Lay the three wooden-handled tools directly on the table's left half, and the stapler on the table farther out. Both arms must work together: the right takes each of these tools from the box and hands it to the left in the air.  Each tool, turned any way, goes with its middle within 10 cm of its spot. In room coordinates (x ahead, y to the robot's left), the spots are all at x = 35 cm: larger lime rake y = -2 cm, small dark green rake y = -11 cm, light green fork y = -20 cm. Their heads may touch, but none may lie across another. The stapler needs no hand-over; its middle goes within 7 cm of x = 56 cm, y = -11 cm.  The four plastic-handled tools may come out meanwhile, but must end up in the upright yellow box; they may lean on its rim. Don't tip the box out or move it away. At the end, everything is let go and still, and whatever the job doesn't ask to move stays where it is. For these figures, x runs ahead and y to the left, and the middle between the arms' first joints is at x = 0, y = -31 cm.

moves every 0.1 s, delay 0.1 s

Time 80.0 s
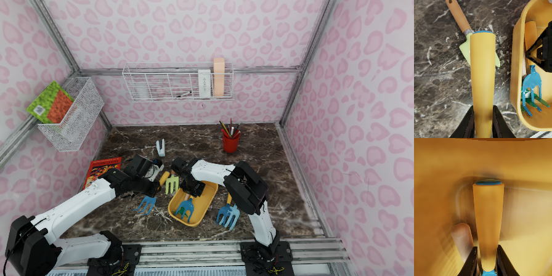C547 R476716351494600508591509459023 L440692347527590533590488459018

R503510493496500500477
R503510492496499499477
R503510492496499499482
R503510492496499499482
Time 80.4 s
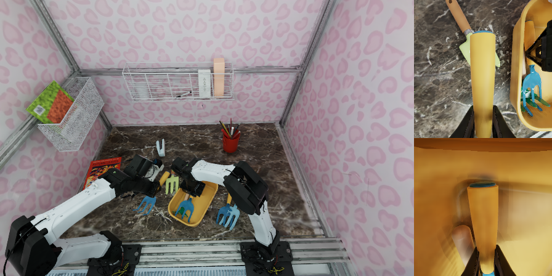C547 R476716351494599508591509459018 L440692347527590533590488459018

R503509492496500500482
R504498492496500499490
R504487493496500499490
R507470491496500499490
R511454489496500499490
R514438489
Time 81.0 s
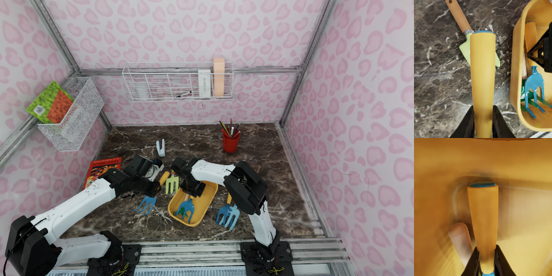C547 R477715349496600505591506459018 L440692347527590533590488459018

R516425491
R513436494502500502490
R511456496
R510476496
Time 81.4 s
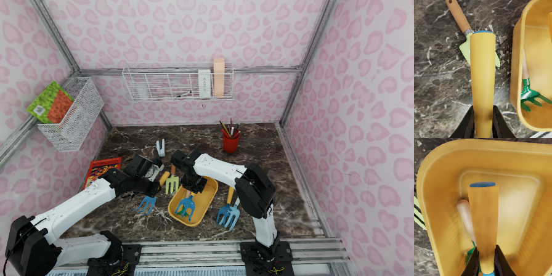C547 R479700347494600504591507459018 L440692347527590533590488459018

R508484498
R505483500
R504483502
R502483502502500502490
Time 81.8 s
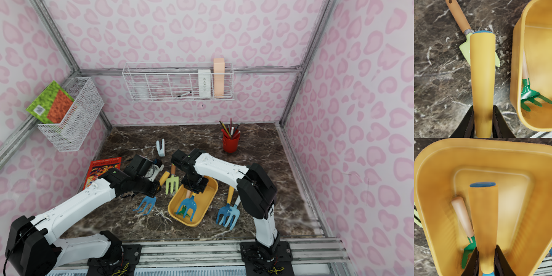C547 R481700346497600502591504459018 L440692347527590533590488459018

R500485503503500503490
R500490502502500502490
R500496502
R500501502
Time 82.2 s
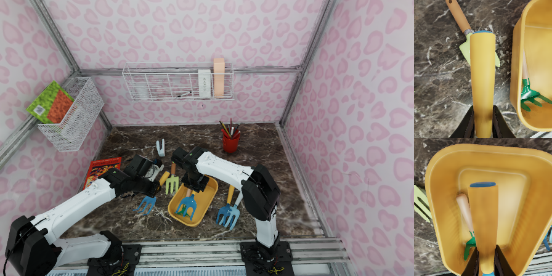C547 R481695346494600504591507460018 L440692347527590533590488459018

R500502502
R500503502
R500503501
R500503501
R500503501
R500503501
R500503501
R500502501
R500502500
R499504488498493501490
R498505476496486502490
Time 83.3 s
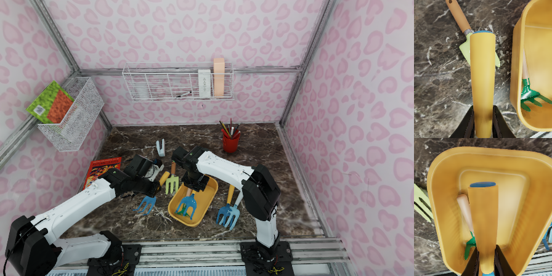C547 R481695346494600504591507460018 L440692347527590533590488459018

R498506464493480502490
R496502456492476504490
R494495466496468506490
R496493478499461506490
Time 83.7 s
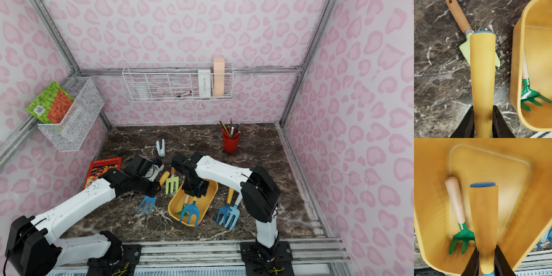C547 R482698338496600497597503476018 L440692347527590533590488459018

R497494489502447506490
R499495492504434506490
R499496492505425506490
R499496492506420506490
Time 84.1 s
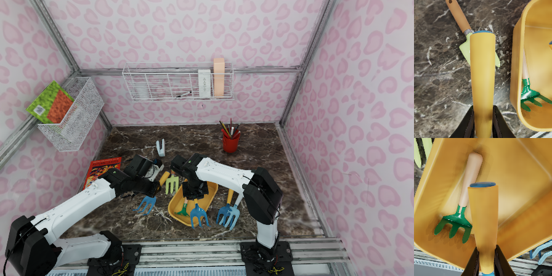C547 R481698336494600496594507533018 L440692347527590533590488459018

R499496492506418506490
R499495492506416506490
R499495492506415507490
R499495492506415507490
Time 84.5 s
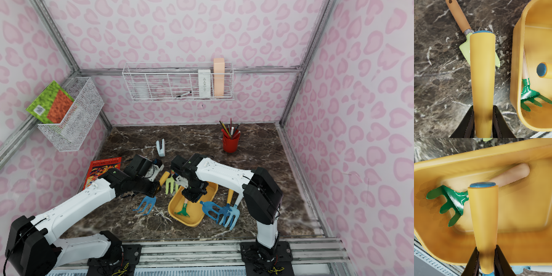C547 R482698336494600496552507585018 L440692347527590533590488459018

R499495493506415507490
R499495493507415507490
R500494493507415507490
R500494493507415507490
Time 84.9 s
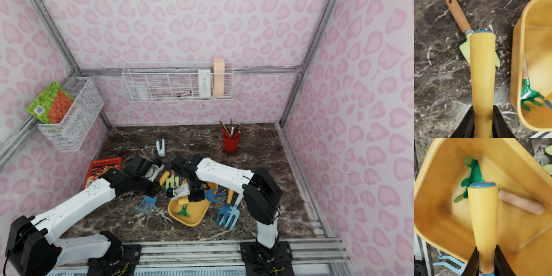C547 R482698337493600495465502594018 L440692347527590533590488459018

R500495494506425506490
R500495493505434506490
R500507493503455504490
R500519493501472503490
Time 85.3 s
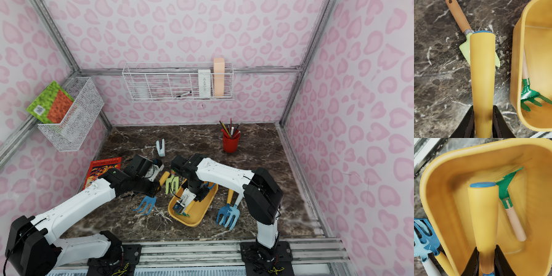C547 R481698337492600495415496553018 L440692347527590533590488459018

R501529493500486503490
R499534495500493503490
R497535496500496503490
R495536497500498503490
